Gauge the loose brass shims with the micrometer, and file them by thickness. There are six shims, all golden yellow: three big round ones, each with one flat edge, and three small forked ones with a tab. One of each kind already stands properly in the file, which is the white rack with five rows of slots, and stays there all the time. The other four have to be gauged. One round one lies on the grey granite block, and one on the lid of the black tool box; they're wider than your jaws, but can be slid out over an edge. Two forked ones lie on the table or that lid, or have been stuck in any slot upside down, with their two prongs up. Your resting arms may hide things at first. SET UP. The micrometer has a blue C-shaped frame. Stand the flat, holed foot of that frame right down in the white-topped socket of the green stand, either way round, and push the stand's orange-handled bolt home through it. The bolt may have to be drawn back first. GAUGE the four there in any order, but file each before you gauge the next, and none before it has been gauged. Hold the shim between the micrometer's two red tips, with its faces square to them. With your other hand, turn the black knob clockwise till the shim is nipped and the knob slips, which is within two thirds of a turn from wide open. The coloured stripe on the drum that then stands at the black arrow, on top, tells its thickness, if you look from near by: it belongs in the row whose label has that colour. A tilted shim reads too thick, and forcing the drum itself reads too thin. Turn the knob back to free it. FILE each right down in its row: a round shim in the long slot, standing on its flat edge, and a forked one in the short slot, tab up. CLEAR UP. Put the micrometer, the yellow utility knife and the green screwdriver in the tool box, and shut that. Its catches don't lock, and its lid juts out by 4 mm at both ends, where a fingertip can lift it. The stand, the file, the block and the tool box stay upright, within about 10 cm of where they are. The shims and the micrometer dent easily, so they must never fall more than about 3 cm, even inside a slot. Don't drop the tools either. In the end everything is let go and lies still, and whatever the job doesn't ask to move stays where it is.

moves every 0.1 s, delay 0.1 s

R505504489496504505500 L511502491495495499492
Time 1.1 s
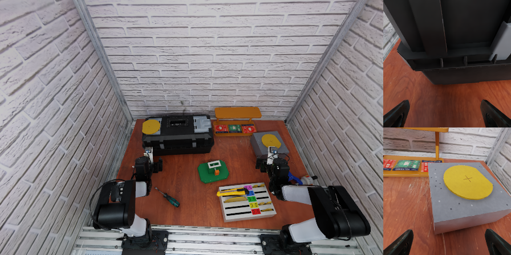C549 R601701366516540590598486489089 L439707369494546588600509502089

R509508478492509509500 L522505483490490497492
R513511472490512512492 L533501477488488496488
R516514469489515513492 L532497475488485496492
R517519472489514511500 L520497479490484497495
R517519473489514511500 L520493484492485498491
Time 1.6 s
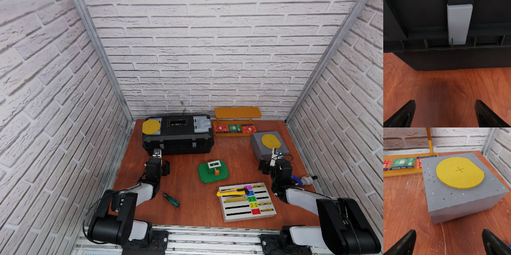C549 R604701360519549585598497480082 L454708362492557582600507506074

R519515475490515510500 L522490486494487498492
R520510476492515510500 L528485487496490498500
R520507478493516510493 L530481488498491497492
R520505480493516510493 L529481489498491497492
R520504482493515509500 L530481489498491498495
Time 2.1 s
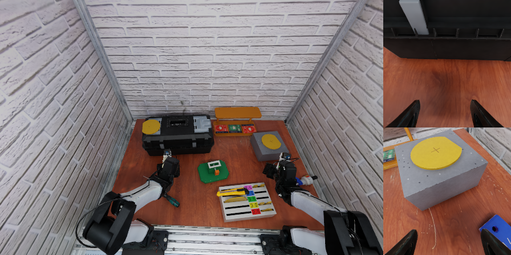C549 R610704352525559577593506464075 L469704357489563577599505510059

R521501485494515509500 L530482488498491498491
R520499487495515509500 L530485487497491499492
R519498487495515509500 L529489486495491499500
R517498487495515510492 L528489486495491500492
R517498487495515510492 L529488485496491500492
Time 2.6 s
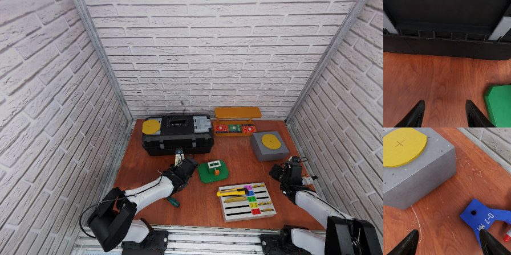C549 R618705347532568566584512447072 L486698353490565575599500513047

R516499487496514510500 L528488485496491501495
R516500487495514510500 L528489484496492501500
R516499487495513510500 L528490485496492501500
R515498488496513510500 L527490485497492502500
R515499487495513510500 L529493485497492503500
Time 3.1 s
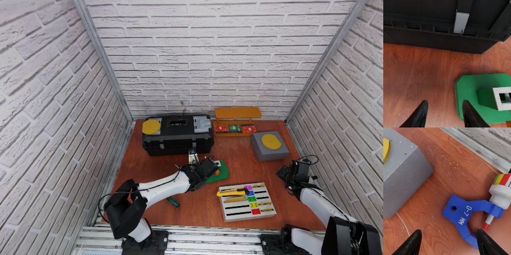C549 R625705343535575556571518432068 L503693348490569571599497517043

R514501486495513510500 L529495484497493503500
R514501487494513510500 L527496485497493504500
R515502488494514510500 L526500484497493505500
R517503488494515511500 L527503485497493505500
R515502489495513510500 L520505486497494506500
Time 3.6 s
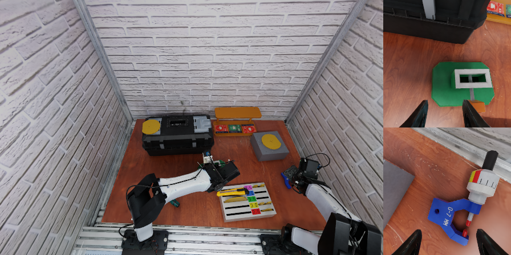C549 R631705339535581547558521421068 L519692343489573568598497520043

R515503490495512510500 L519507488498495506500
R513503491495511510500 L518507491499497506500
R513503493496510509500 L519506494500498505500
R511503494496509508500 L516506495500499505500
R511502496497508506500 L506503496500499505500
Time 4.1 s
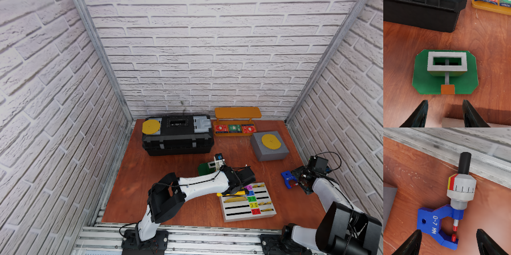C549 R638706336533587538543522412068 L532696339487574565598498522043

R512501498497507505500 L499500498500499505500
R512501499498506504500 L494499498501499505500
R511500499498505503500 L494498499501499505500
R509500499499504503500 L495498499501499504500
R509500499499504503500 L495498499501499504500
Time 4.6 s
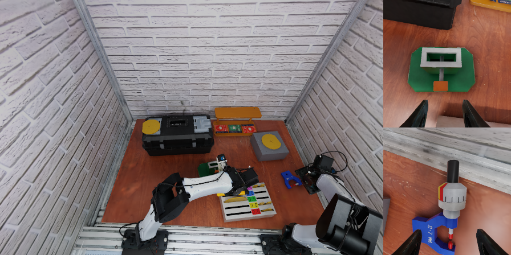C549 R643707335532589533535522409068 L533697339486575565597499522043

R509500500499504503500 L496499500501499504500
R509500500498504503500 L497500500501500503500
R505500500498503502500 L498500500
R503499499
R501500498
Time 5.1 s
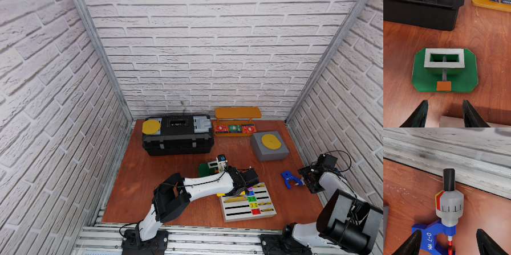C549 R646707336531590531531522407068 L532696338483574565597502523043

R501500498
hold
hold
hold
hold
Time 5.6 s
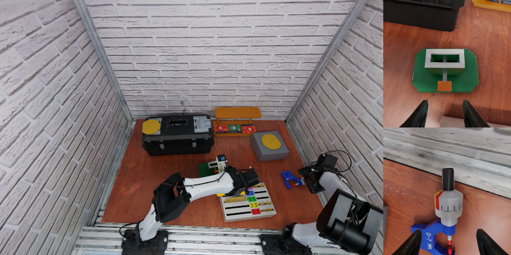C549 R646707336531590531530521407068 L532696338483574566597502523043

hold
hold
hold
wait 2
R503507503503499500500 L498507506
R505514506505499501500 L495514512
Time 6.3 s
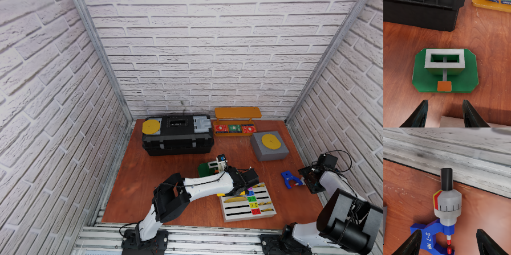C549 R646707335530590530529521407068 L532696339483574566597502523043

R504514506505499501500 L495513512
R502518506505497501500 L496513514
R501517507506497501500 L497511516
R502517507506496501500 L496513515500501500500
R500513506505496501500 L497512512
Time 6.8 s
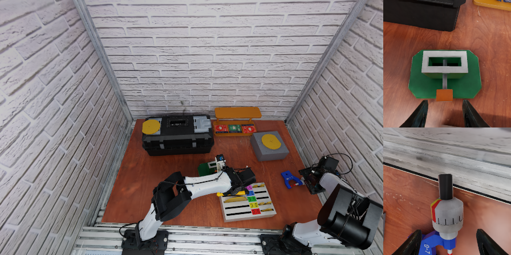C549 R649712337529589534528527408068 L531701342484573566597501522043

R500510506505496500500 L499508508
R499510506504496500500 L500505505
R499512505504497500500 L499505504
R499514504503497500500 L498505503
R499513503504497500500 L497505503
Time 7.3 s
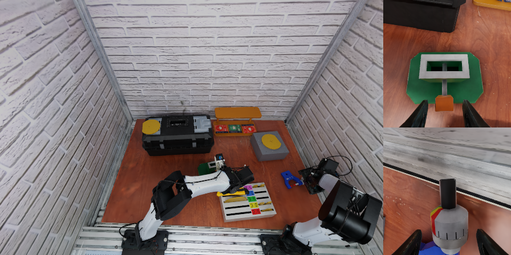C549 R650715339528588538529530409068 L531702343485573567598501521043

R499511503504497500500 L497505503
R498508502503497500500 L498505502
R497505502502497500500 L500503500
R496504501501497500500 L501502499
R496504499501497500500 L501500498
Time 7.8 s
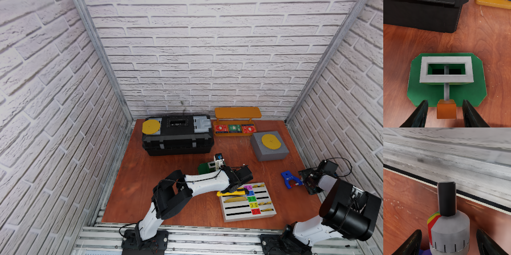C549 R651717340528587541529533410068 L530703344483573566598503522043

R496505499501497500500
R497504499
R498502499
hold
hold
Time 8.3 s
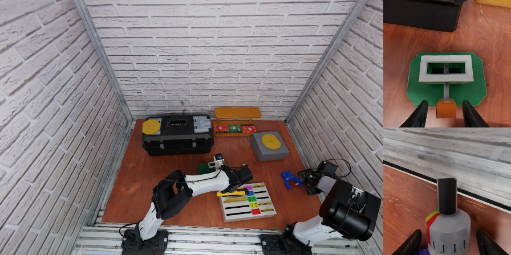C549 R650718340527587542531533411068 L530703344484573566598502521043

hold
R500500500499500500460 L501499500500500500460
R500500500500500500460 L500499500500500500460
R500500500500500500460 L500499500500500500480
R500500500500500500460 L500499500500501500481
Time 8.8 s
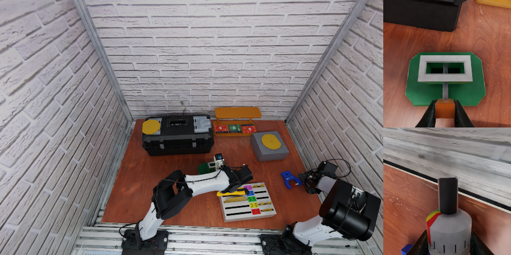C549 R650718340526587542531534411045 L530703344484574566598502522020

R500500500499500500460 L500499500500501500481
R500500500500500500460 L500499500500501500481
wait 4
L500499496
L501499492
L502499490
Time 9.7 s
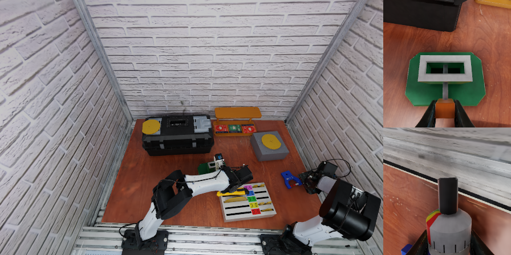C549 R650718340526587542531534411046 L530703344484573566598501522020

L502499488
L502499485
L503499482
L502499484
L502499485
L502499485
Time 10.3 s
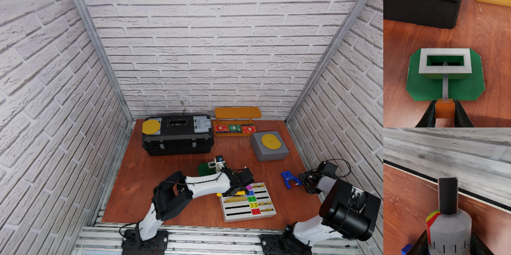C549 R650718340526587542531534411046 L531703341484573566598501522020

L502499486
L501499487
L501499490
L501499491
L501499491
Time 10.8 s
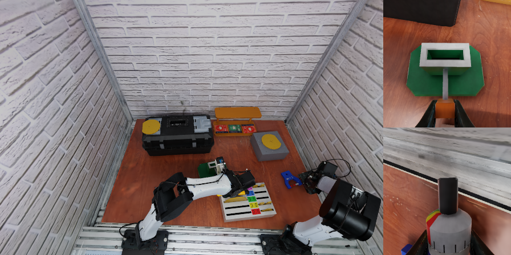C549 R650718340526587542531534411046 L532703340484573566598501522020

L501499491
L500499491500500501514
L500499492499500501505
L500499493499500501515
L500499499500498499508
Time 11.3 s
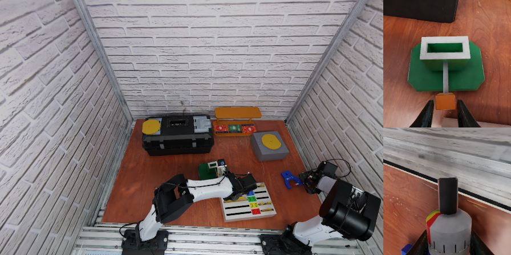C549 R650718340526587542531534411046 L532703335484574566598504519029

L498498505501497498507
L499498506501496497500
L499498507501496497500
L499498507501496497500
L500497506501497497500
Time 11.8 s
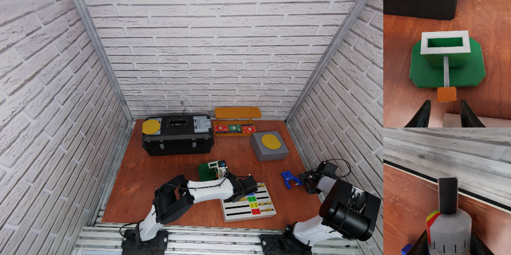C549 R650718340526587542531534411046 L532704335484574566598504519036

L501497504501498498500
L501497504
L501497504
L502498504
L502498503
